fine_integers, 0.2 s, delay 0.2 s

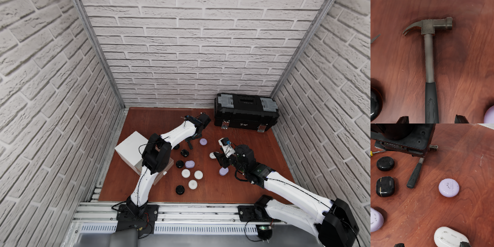R 268 -112 156, 69 50 -52, 58 -81 0, 43. L 415 42 87, 42 15 -90, 31 -95 -2, 37. Camera -121 81 877, 63 -1 -78, 0 -100 2
26754,-11201,15560,-23821,-7715,-13438,4269,41468,4176,8655,-29389,-4666,-6824,3689

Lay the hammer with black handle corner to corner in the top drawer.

26754,-11201,15560,-23816,-7699,-13447,4350,42147,4239,8781,-29078,-4899,-7412,3637
